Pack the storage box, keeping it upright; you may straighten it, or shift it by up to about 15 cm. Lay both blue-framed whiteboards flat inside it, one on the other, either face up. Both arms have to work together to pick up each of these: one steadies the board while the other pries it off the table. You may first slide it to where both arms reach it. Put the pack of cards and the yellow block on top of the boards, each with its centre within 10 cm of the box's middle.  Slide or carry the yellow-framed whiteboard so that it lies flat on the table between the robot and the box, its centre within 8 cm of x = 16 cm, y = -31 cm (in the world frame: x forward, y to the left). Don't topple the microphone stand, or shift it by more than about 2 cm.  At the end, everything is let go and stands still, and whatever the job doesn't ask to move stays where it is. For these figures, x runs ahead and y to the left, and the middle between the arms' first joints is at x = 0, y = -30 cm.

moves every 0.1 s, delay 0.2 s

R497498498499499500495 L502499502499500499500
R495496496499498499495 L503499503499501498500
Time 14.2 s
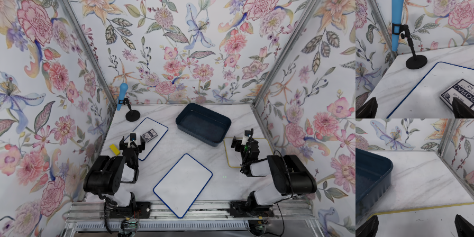C550 R601698376521530593598491481093 L431690372477510597595525520094

R486494492497495498488 L508499507497502495500
R479494489495493496490 L513498512495503491500
R468500483491488494483 L520500516492505487500
R463506479487486491488 L524506516489505484500
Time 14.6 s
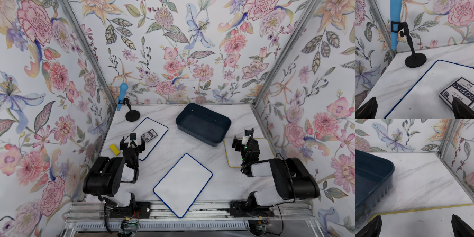C550 R596694375516529594599490486078 L433689374479513597596522518094

R475513482487490492494 L519512510489504487500
R474518481486488490491 L522520507486504485500
R472521480485487488491 L524521505484504483500
R476515484488489490495 L521513506488503486500
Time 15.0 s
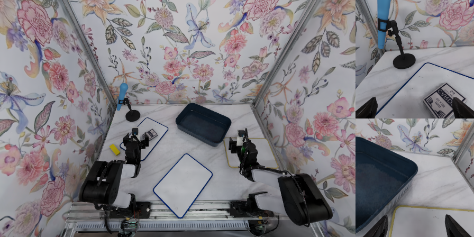C550 R586694370505536593599483501064 L439692377485525596599511512094

R473512484489487489493 L523511504487503485500
R472512484489486488493 L525515501485502484500
R465509482489482486490 L531517499482502481500
R463505482490481486493 L533517497481501480500
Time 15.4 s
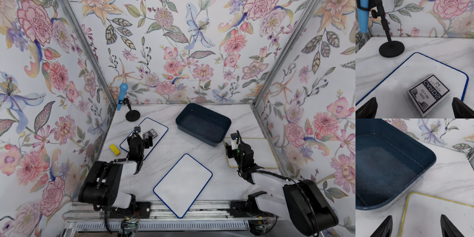C550 R576698364494546589595475519054 L446695379493538592600498508094

R465505482491481485491 L532518493479499480500
R466507480491480485494 L531519489478498481500
R468508478491480484492 L530520485476496482500
R469506477492480485495 L528521482475495483500
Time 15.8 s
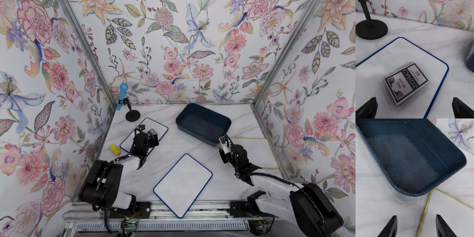C550 R565700359484554583586467539044 L456699378502552585598482508094

R469503476493479485493 L527521478474494485500
R470503476494479485495 L525523475473493486500
R472503474494478485493 L524524471472492488500
R473504473494478485495 L522524469472490489500
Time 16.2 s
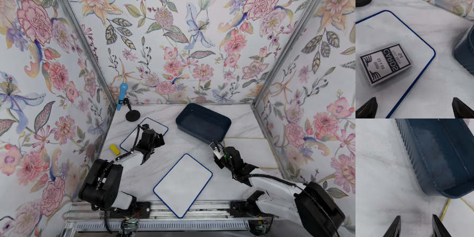C550 R553702351473564573568459561034 L467702374510569571593468517094

R475504472495478485493 L520521466471489490500
R476504471495478485495 L519519464471488492500
R477505470495478484494 L516516461471487494500
R479505470495477484500 L515515458471486496500
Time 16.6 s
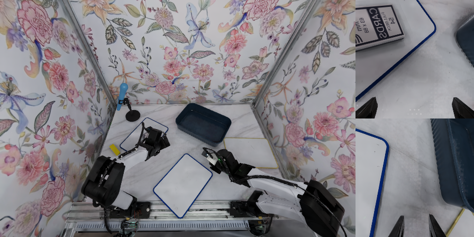C550 R544703342467571563546454576026 L475706366514583554588465532094

R481506469495477484494 L511515456471485498500
R483506468496477484500 L509514455471484499500
R484506467496477484494 L506512453471483502500
R486505466497477484500 L505511452472482503500
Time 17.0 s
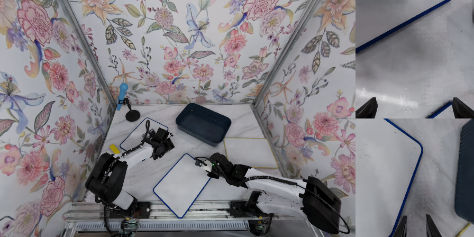C550 R538704334464577553524452585020 L480709357513592537582469548094

R488505466497477485494 L502511452473482506500
R490505466497477485500 L499513452474482507500
R492506466497477484495 L496516458477484508500
R493505466498477484500 L494517463480486508500
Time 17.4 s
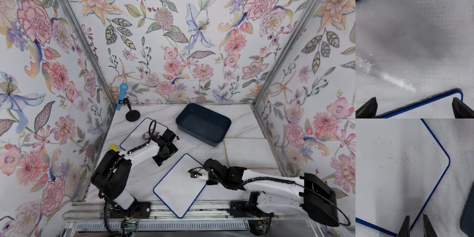C550 R532706324463582543497453588014 L485711347509598518575482564094

R495505465498476484500 L493517472485489507500
R497506465498476484500 L494517479489492506500
R499507465499476484500 L494515485492495505500
R501508465499476484500 L493516487493497505500
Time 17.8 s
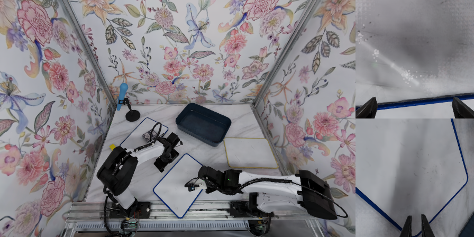C550 R528708312466588532466456583011 L485716340504600505568493573094

R504510466499477485495 L493514489494498504500
R505511468499478485495 L493513490495499504500
R506515472500480487493 L493511490496499504500
R506516477500483489500 L493511490496499504500
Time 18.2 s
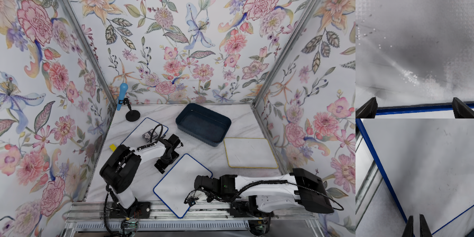C550 R528710303470592526445461574003 L485719339503600504567495574094

R506512485500489492500 L493509490495499504500
R507513490499492493500 L493507491495499504500
R507515493499494494500 L493506491495499504500
R508516494499495495500 L493506491495499504500
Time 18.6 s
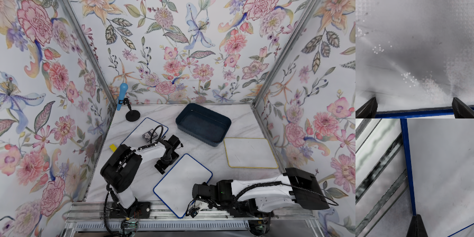C550 R527714298473594523433465566000 L485720339504600504567495574094

R508516494499496496500 L493506491495499504500
R506514495499497497500 L493506491495499504500
R505511496499498497500 L493506491495499504500
R505511496499498497500 L493506491496499504500
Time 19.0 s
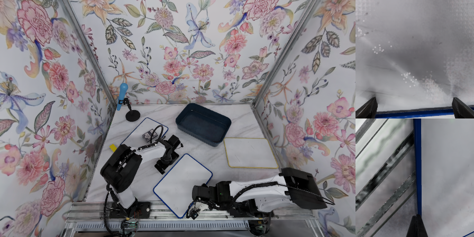C550 R528717297474594522432466565000 L485720339503600504567495574094

R505511496499498497500 L493506491496499503500
R506511496499498496500 L493506491496499503500
R506511496499498496500 L493506491496500503500
R506509496499498497500 L494506491496500503500
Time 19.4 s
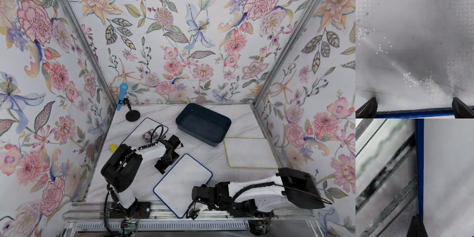C550 R528719297474594522432466565000 L485720339503600504566495575094

R507507496499498497500 L494506491496500503500
R508506496499498496500 L493506491496500503500
R507505496499498496500 L493506491496500503500
R507505496499498496500 L494506491496500503500
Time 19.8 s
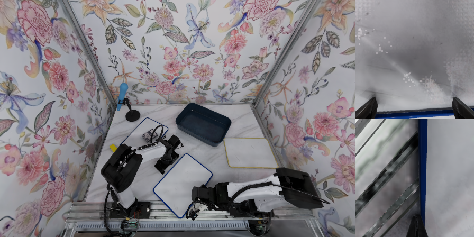C550 R528720297474594522432466565000 L485720339503600504566495575094

R507505496499498496500 L494506491496500503500
R507505497499498496500 L494506491496500503500
R507504498500499497500 L493506491496500503500
R506503498 L493506491496500503500
R506503499 L494506491496500503500
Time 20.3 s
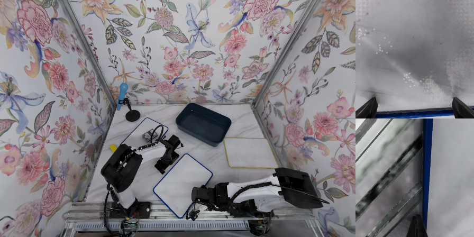C550 R528721296474594521431466564000 L485720339503600504566495575094

R505503499 L493506491496500503500
R504503499 L493506491496500503500
R504503499 L493506491496500503500
R504503499 L494506491496500503500
R504503499 L494506491496500503500
R504503499 L494506491496500503500
R504503499 L493506491496500503500
R504502499 L493506491496500503500
R504502499 L494506491496500503500
R504503499 L494506491496500503500
R504502499 L493506491496500503500
R502501499499499498500 L498503495496499503500
R500500500499498498500 L501500498496498503500
R500500500499498498500 L506500495496498503500
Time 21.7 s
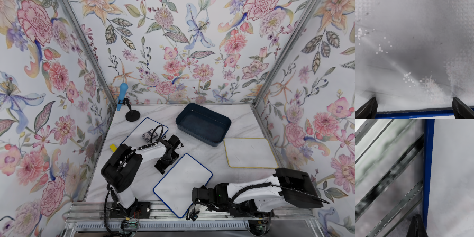C550 R528721296474594522430466563000 L485720339502600503566496575094

L509500491498499502500
L513499487
L515499486
L514498487
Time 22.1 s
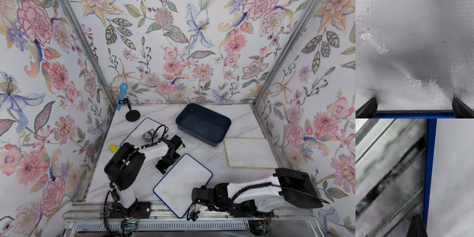C550 R528721296474594522429466562000 L487720338499600501566500575094

L514498487
L512498489498499497500
L512498489496499495500
L513499490495499493500
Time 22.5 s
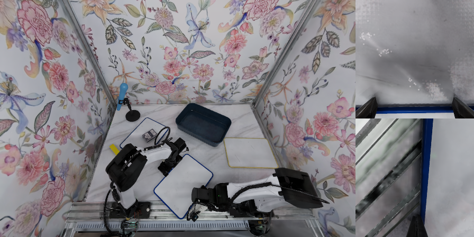C550 R528721296475594521429467562000 L489720336496600503566500575094

R498500500 L515500491495500493500
R491497503500501502500 L516502490495500492500
R485494506502501505500 L518504489494500491500
R475487512505502510500 L521505486493500490500
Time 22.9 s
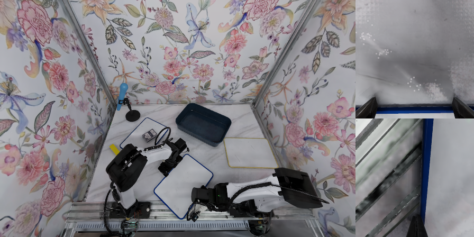C550 R528721296476595521428468562000 L489720336496600503566500575094

R467481518508504516500 L524506484492501489500
R464474519510504520500 L523505483492501489500
R459467519512505524500 L522504482491501489500
R461463518513505526500 L522504482491501489500
R462459518515506527500 L522504482491501489500
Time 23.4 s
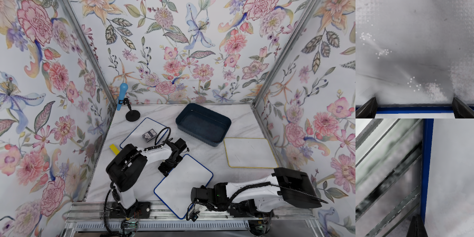C550 R528721296475595521428468562000 L489720336496600503566500575094

R464455519516506528500 L522504482491501489500
R465452519516507528500 L522504482491501489500
R466451518516507529500 L522504482491501489500
R468451518516508528500 L522504482491501489500
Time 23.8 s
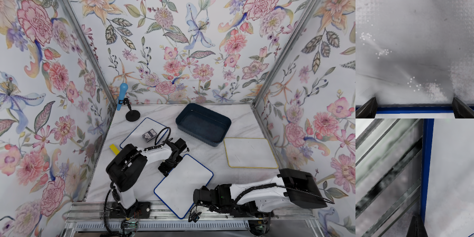C550 R528718296469592526430460559000 L489720336496600503566500575094

R469451518516508528500 L522504482491501489500
R471451517516508528500 L522504482491501489500
R473452517516507528514 L522504482491501490500
R475452517516507527506 L521504482491501490500
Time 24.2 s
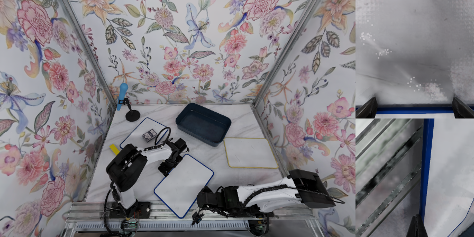C550 R528713296461586533434449555000 L489720336496600503566500575094

R476453516516507527505 L521504483491501490500
R475452516516507527500 L521504483492501490500
R482460512514505524508 L516504487494501492500
R487466511513504521508 L514504489495501493500
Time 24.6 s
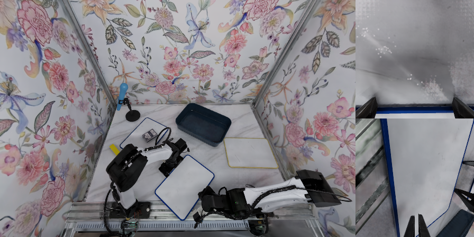C550 R525706298449575543443433548006 L491721334500600500566500575094

R488467511513504520512 L513504489495501493500
R487466510513504521508 L513504489495501493500
R486466510513504521512 L513504489495501493500
R485467511513504521509 L513504490495501493500
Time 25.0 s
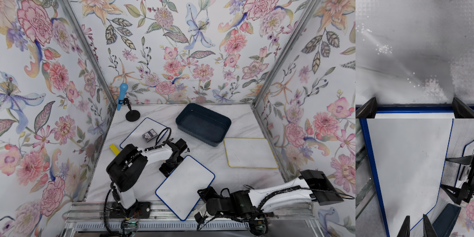C550 R526704299444566549447425540021 L491721334500600500566500575094

R485468512512505521512 L513504489495501493500
R484468513512505521508 L513504489495501493500
R484467514512505522508 L513504490495501493500
R483466514512505522505 L513504490495501493500
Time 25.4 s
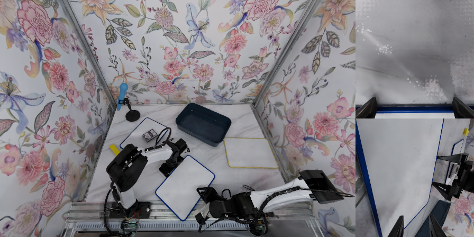C550 R526703300440559554451419533034 L491721334500600500566500575094

R482465514511504522500 L513504490495501493500
R481462514510504522500 L513504490495501493500
R481461513509504522500 L513504489495501493500
R482461512509504522500 L513504490495501493500
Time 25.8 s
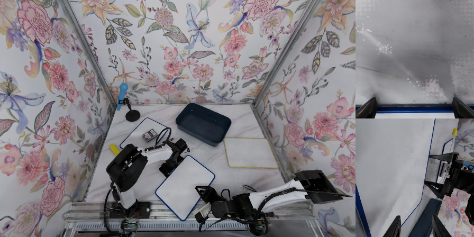C550 R523702302434548558457413524038 L491721334500600500566500575094

R483460511508504522500 L513504490495501493500
R484458510508504523500 L513504490495501493500
R488456507505505522500 L509503493497500496500
R492457505503506520500 L506502495499499498500
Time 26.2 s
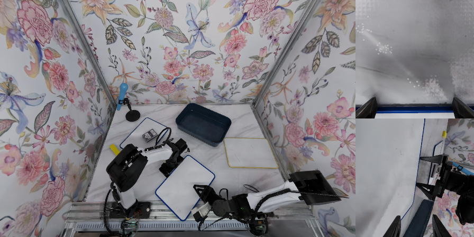C550 R521700303430540559463409517038 L491721334500600500566500575094

R496460504501506518500 L503502497500499500500
R497464504501506516500 L503502498
R496469504500506514500 L501502499
R495472504500505513500 L499502501
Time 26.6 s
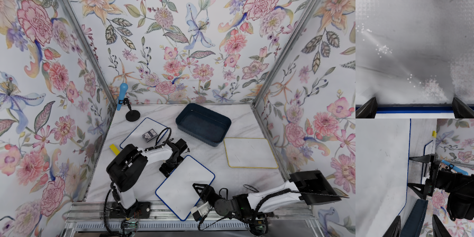C550 R520696303428535560468407516038 L491721334499600501565500576094

R494472504500505514500 L497502503
R493470504499504515500 L495502505
R493470504499504515500 L496502504
R493470504499504515500 L497502503
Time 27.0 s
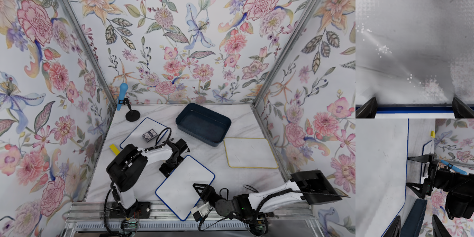C550 R520696303428535560468407516038 L491721334500600500565500576094

R492470504500504515500 L497502503
R492470504499504515500 L497502503
R493472504500504514500 L497502503
R495476503500504511500 L497502503
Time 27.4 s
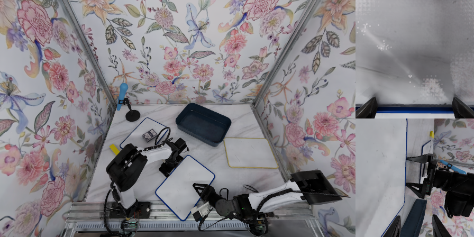C550 R520695303428533560471406516038 L491721334501600499565500576094

R495482502500503508500 L497502503
R497489501500502505500 L497502503
R498496500 L497502503
L497502503
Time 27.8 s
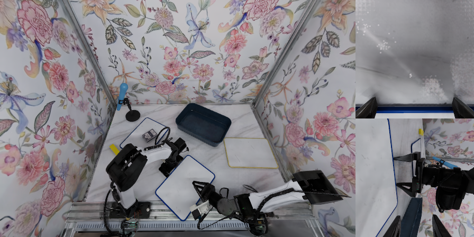C550 R519688305427526563481403517038 L491721334502600498565500576094

R500502499 L497502503
R500503499 L497502503
R500503499 L497502503
R500503499 L497502503
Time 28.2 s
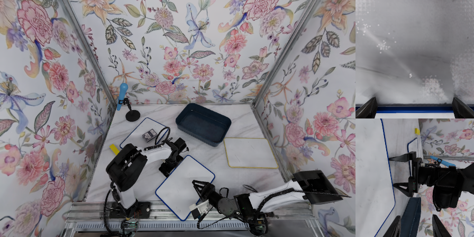C550 R518688305427525563482403517038 L491721334502600498565500576094

R500503499 L497502503
R500503499 L497502503
R500502500 L497502503
L497502503
L497502503
L497502503
L497502503
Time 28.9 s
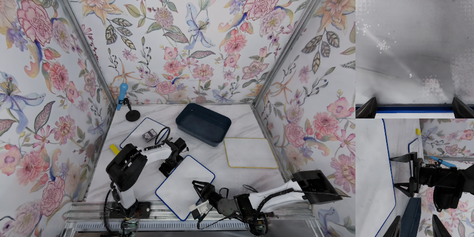C550 R518688304427526563481403517038 L491721334502600498565500576094

L497502503
L497502503
L497502503
L496501504
L495501504
L493497506
L492494507
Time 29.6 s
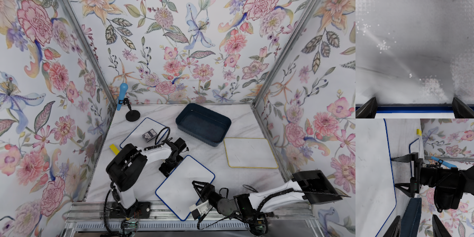C550 R518689304427526563480403517038 L491721334502600498565500576094

L491487508503500502500
L491480508503500502500
L493470506
L496461507
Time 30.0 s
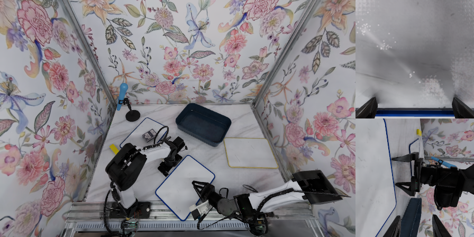C550 R518689304427526563480403517038 L488720335500600497565502576094

L499463506504501499500
L500470504504501499500
L499479501
L500483501
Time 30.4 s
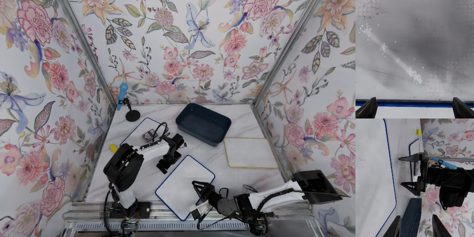C550 R518689304427526563480403517038 L487715336499600497565502576094

L501483503503500499500
L502483504503500498500
L502485504503500498500
L501489503503500499500
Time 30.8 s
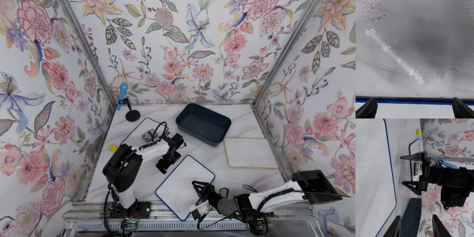C550 R518689304427526563480403517038 L487713336499600497565503576094

L500496501
hold
hold
hold
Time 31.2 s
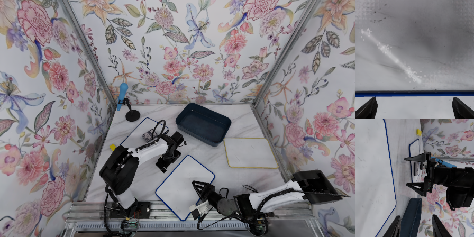C550 R518689304427526563481403517038 L487710337500600500565500576094

hold
R499500499498500500506 L500497503
R497499499497500500506 L498493506500501500500
R494500498493500498510 L491489516500503500500
R491502497490500497507 L484487524499505500500
R492508497486500495512 L476492530499507501500
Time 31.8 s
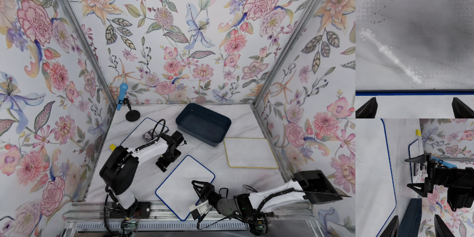C550 R517687304426528562482404521048 L486707340501600501566498576094

R493514497483501493509 L472499530498510502500
R497519497484501492505 L475506523496510503500
R499523496483502491506 L474515521496511503500
R501526496482503491506 L474521521497511502500
